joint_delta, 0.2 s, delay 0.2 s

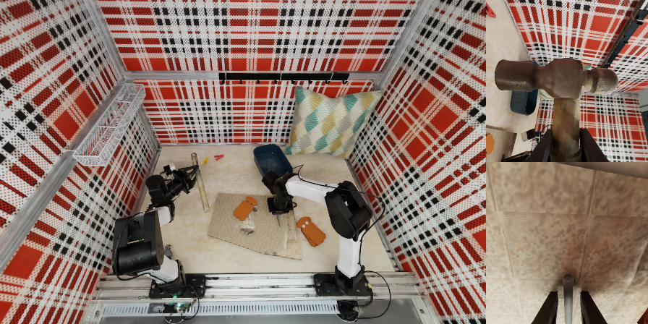R joints 36 114 77 -54 0 31, 289 -98 27, -1 -1 -100, 8 -100 1, 20. L joints 14 87 32 52 53 -90, 393 259 219, 77 -63 -4, 6 2 100, 22. Camera -123 75 884, 64 -1 -76, -1 -100 1

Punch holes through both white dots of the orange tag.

R499499500500499499563 L500500502501500500478
